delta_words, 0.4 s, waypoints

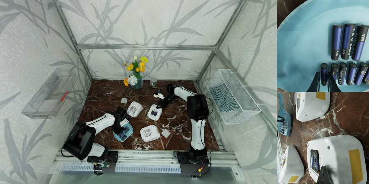R 162 829 494, -67 71 -21, 43 61 67, 0. L -158 872 307, -1 100 -1, 69 0 -72, 14. Camera 892, 0 78 62, 100 0 0

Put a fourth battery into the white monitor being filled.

R right 6 down 12 away 2 tipaway 1 tipright 3 L right 1 down 2 away 2 tipaway 0 open 1
